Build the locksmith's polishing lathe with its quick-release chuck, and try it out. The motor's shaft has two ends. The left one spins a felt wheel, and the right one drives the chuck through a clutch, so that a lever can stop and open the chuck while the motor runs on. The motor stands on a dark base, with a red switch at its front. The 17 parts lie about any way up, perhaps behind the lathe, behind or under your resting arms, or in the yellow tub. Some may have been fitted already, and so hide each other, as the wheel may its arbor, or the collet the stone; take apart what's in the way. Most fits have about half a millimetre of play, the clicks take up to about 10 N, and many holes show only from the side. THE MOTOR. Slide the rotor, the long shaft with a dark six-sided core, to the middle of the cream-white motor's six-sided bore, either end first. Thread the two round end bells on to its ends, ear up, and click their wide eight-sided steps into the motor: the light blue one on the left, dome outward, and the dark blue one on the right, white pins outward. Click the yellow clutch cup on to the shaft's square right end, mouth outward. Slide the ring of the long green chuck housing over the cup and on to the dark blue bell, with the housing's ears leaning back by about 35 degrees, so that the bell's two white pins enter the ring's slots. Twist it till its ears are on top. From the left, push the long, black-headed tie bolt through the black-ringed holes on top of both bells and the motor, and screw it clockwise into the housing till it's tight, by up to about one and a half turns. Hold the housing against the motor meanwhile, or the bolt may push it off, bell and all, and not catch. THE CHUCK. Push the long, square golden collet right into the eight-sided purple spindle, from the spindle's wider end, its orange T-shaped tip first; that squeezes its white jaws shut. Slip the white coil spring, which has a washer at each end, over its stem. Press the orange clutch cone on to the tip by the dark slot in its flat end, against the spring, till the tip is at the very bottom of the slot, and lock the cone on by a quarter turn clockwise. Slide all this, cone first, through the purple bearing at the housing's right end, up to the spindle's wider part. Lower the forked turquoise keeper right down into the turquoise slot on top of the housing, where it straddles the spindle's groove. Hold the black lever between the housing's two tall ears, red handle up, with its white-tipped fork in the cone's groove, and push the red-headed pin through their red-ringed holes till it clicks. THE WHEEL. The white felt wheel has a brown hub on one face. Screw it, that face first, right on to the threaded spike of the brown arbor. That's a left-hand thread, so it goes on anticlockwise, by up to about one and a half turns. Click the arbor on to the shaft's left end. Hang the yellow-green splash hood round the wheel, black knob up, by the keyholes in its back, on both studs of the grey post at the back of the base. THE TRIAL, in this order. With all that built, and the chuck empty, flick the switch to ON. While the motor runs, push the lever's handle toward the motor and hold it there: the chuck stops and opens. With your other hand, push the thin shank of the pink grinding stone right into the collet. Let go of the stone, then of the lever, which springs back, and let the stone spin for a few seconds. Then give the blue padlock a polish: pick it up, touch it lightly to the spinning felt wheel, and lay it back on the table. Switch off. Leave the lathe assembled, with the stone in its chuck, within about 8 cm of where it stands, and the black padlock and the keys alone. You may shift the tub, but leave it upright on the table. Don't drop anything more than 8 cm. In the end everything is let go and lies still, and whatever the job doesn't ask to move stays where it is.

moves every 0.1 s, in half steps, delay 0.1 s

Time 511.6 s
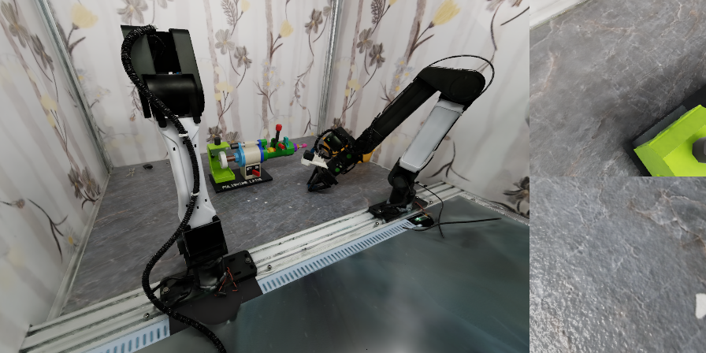C529 R539604418431572501509507599037 L436548434520571568597494479035

R406438524508542509490
R405446530508548509490
R396442535509552514490
R396436532511548517490
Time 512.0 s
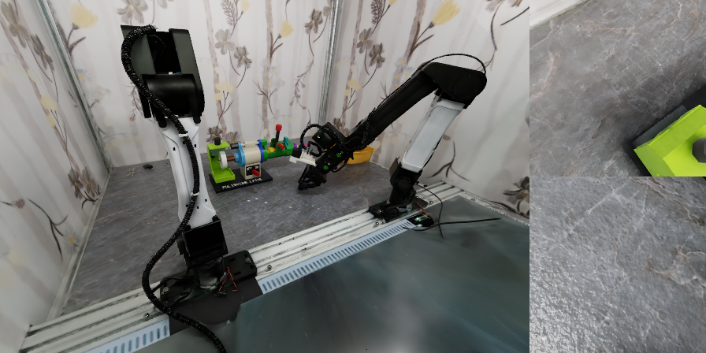C529 R528603415436576512525506597037 L436548434520571568597494479035

R391428531511548519490
R389428530511552519490
R394430526511546519490
R393432522509548521490
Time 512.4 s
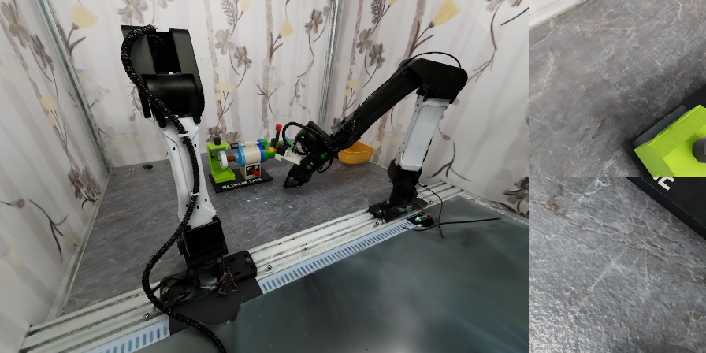C529 R517600415440576523540504592037 L436548434520571568597494479035

R395432520511550519490
R402434520510544518490
R399434516510546518490
R402434517510548518490
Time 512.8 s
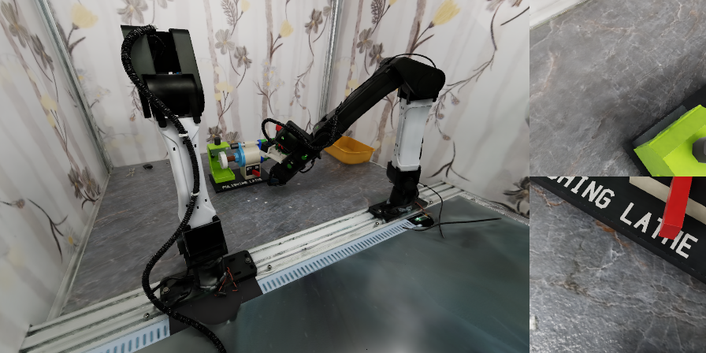C529 R504596415445576536557502582037 L436548434520571568597494479035

R408438514510544518490
R407438510510546518490
R410438510510548515490
R415440511510544515490
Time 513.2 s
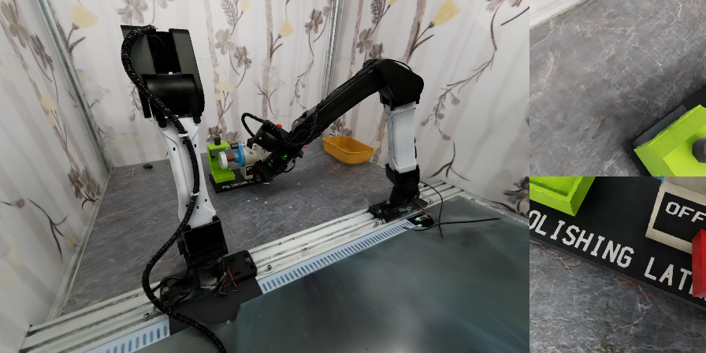C529 R490593415453575547571501570037 L436548434520571568597494479035

R417442507510544515490
R427446509510544512490
R424446509512542511490
R440452519511536509490
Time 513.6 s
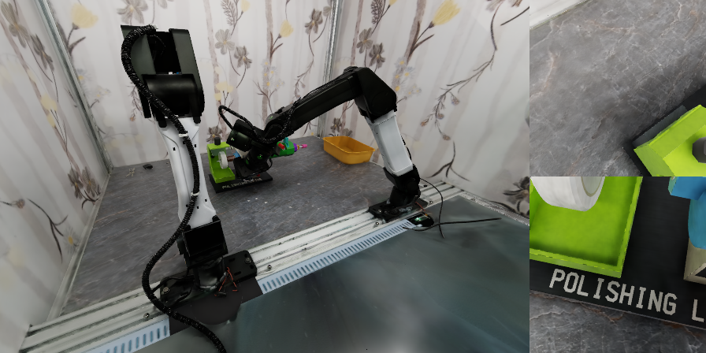C529 R477590414460574555582502557037 L436548434520571568597494479035

R459456529512528508490
R473460536512524508490
R473458536512520508490
R471458534512516511490
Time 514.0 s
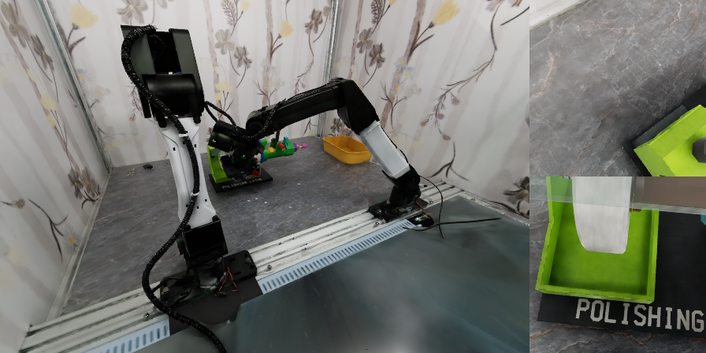C529 R472589414467574558587500550037 L436548434520571568597494479035

R473458536512514511490
R475460536512514511490
R471458534513514513490
R470458533513512513490
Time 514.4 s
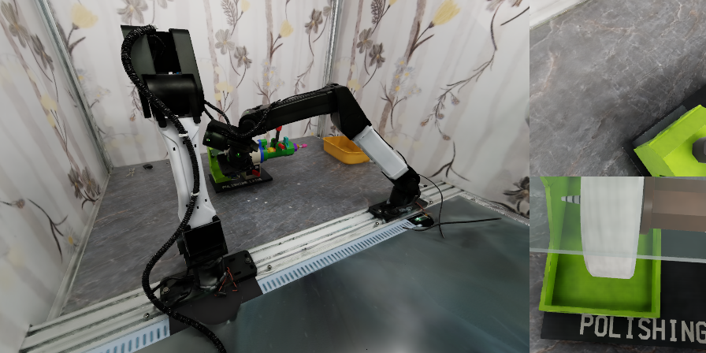C529 R470588416469575559588500547037 L436548434520571568597494479035

R474460532513512513490
R480460529513510513490
R486460527513510513490
R485460526512508514490
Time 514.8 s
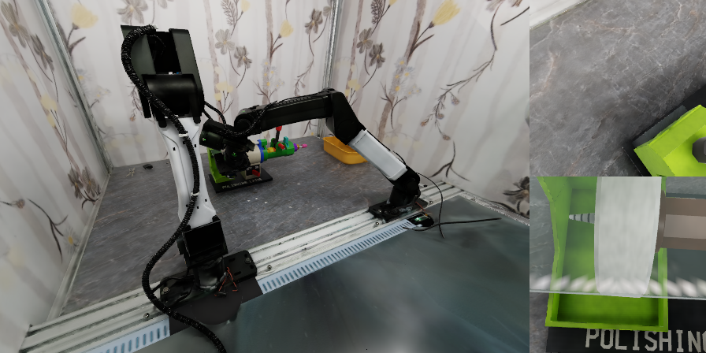C529 R469589417470575559589499546037 L436548434520571568597494479035

R484460524513508515490
R481458524513508515490
R481462521513508515490
R484470516509506514490
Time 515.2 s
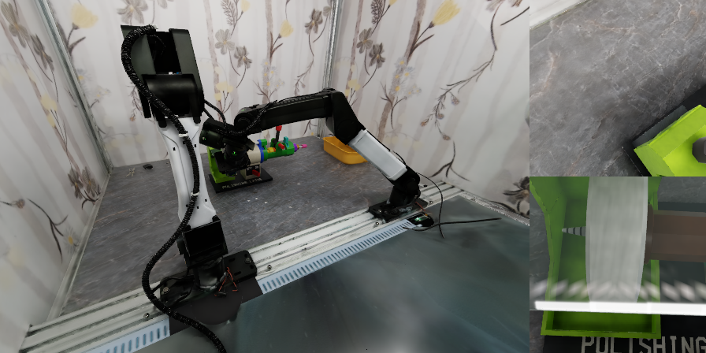C529 R468585419469572563590500544037 L436548434520571568597494479035

R492486509505504506490
R497498503
hold
hold
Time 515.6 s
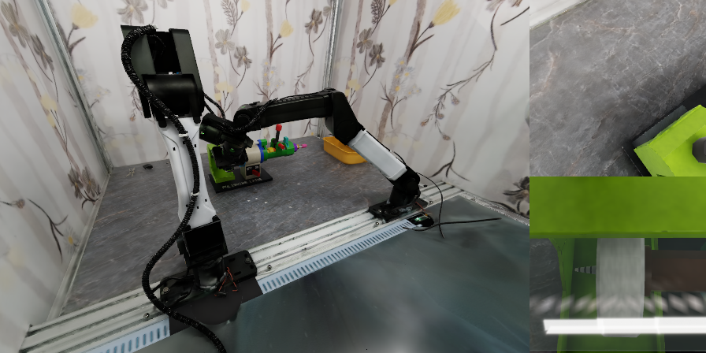C529 R467583421468569565591502542037 L436548434520571568597494479035

R500504497
R500504497
hold
hold
